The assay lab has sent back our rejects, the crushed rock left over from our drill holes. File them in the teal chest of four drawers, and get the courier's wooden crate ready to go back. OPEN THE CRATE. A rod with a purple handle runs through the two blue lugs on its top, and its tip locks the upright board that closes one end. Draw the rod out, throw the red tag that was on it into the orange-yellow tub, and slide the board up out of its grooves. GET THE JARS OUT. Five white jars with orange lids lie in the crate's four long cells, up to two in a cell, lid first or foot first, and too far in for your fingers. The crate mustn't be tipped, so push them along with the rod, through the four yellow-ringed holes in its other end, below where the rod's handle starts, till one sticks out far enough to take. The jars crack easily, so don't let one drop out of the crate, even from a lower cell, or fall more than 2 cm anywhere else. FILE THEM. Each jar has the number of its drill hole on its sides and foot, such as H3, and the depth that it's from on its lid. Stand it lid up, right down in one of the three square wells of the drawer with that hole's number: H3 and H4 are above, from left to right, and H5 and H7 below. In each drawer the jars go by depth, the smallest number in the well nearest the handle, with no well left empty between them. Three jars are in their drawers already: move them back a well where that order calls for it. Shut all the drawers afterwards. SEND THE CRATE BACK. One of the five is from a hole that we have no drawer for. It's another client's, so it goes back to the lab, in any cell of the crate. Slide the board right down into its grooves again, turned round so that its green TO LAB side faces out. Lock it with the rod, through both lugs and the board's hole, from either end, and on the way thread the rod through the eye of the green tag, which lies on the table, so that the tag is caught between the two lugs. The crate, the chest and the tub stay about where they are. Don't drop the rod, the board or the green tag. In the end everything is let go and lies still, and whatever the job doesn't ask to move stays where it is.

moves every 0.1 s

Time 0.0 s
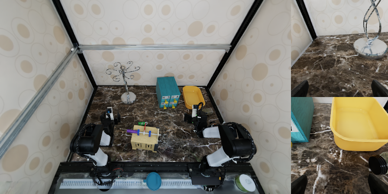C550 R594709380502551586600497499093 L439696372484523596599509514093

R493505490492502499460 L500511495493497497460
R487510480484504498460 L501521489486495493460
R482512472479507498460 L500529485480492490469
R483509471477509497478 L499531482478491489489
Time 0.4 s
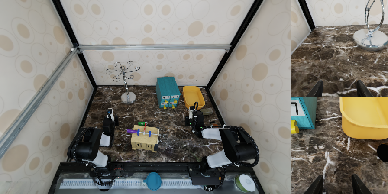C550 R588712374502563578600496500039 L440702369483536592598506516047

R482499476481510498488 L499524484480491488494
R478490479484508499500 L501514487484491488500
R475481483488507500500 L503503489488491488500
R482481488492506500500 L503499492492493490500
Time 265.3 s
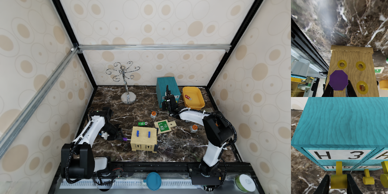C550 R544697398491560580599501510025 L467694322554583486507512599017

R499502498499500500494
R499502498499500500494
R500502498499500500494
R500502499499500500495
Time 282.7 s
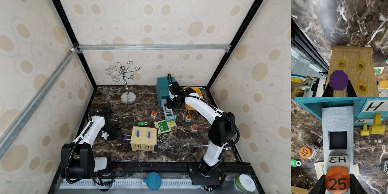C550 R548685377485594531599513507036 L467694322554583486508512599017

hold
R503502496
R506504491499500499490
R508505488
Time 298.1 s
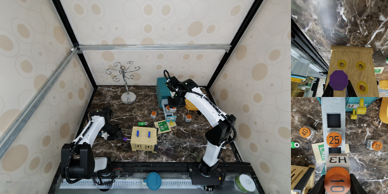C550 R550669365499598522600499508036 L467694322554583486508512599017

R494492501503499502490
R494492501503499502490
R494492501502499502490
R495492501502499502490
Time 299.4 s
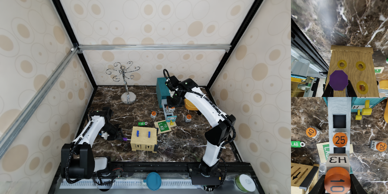C550 R547668365495597522600503509036 L467694322554583486508512599017

R489512514509498511490
R492518513512499514490
R496514512514499515490
R500506508513500512490
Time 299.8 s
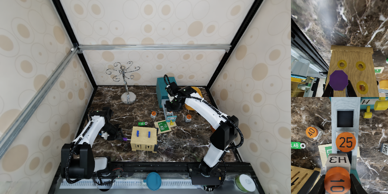C550 R546678365488596524599510510036 L467694322554583486508512599017

R502500506510500508490
R502499503507500504490
R504500500505500502490
R506501498503500501490
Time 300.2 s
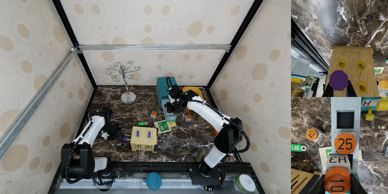C550 R546681365485595528599513510036 L467694322554583486508512599017

R507500497503500501490
R507499497503500501490
R507499496503500500490
R507499496
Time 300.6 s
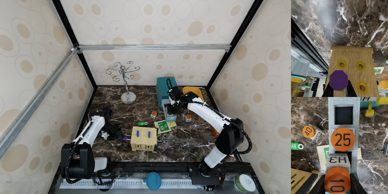C550 R547683363485595527599513510036 L467694322554583486508512599017

R506498498503500500490
R506497499503500500490
R505495501504501501490
R505495501504501501490
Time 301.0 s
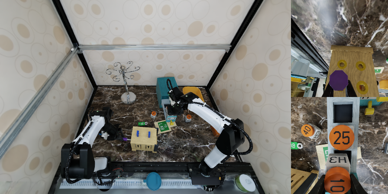C550 R547684362485595527599513510036 L467694322554583486508512599017

R505494501503500500490
R505494501503500500490
R504494501503500500490
R504496501
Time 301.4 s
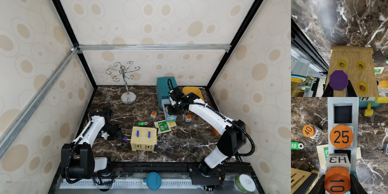C550 R548682362484595529599513510036 L467694322554583486508512599017

R503499502
R502501502
R502502501
R501502501
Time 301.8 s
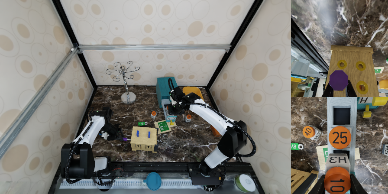C550 R548682363485594530599513510036 L467694322554583486508512599017

R500502500
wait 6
R500504503
R500506506499501500490
R500506507
R500506505
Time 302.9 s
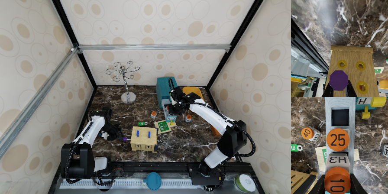C550 R549682364485594530599513509036 L467694322554583486508512599017

R499505503
R498505503
R498507504500500501490
R499510502
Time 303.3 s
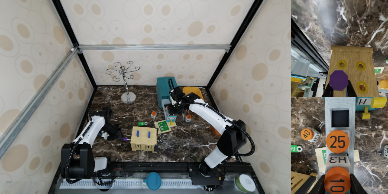C550 R549683364485594530599513509036 L467694322554583486508512599017

R501512499
R501508498
R499502499
R498498501
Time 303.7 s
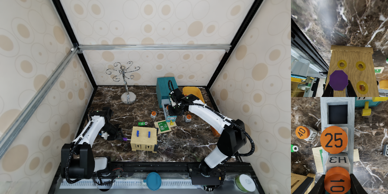C550 R549686363486595529599512509036 L467694322554583486508512599017

R498497501
R499497501
R499497501
R498497501
R498497501
R498497501
R499498500
R499498501
R499498500
R498498500
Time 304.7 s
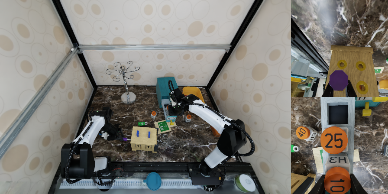C550 R549686364485595529599513509036 L467694322554583486508512599017

R498498500
R499498500
hold
hold
hold
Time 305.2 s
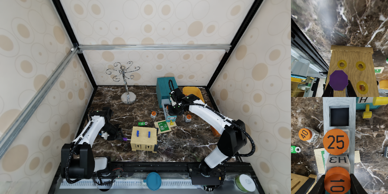C550 R549686364484594530599514509036 L467694322554583486508512599017

R501501498
R501501498
R501501498
R501501498
R501501498
R501501498
R501501498
R501501498
hold
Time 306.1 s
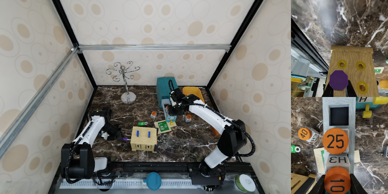C550 R549686364484594530599513509036 L467694322554583486508512599017

R502500497
R504498496501500500490
R508500493
R511501490
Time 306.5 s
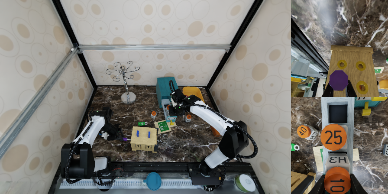C550 R550686363484594530599513510036 L467694322554583486508512599017

R508501494
R507503495
R506508493494501495490
R506511490490500491490
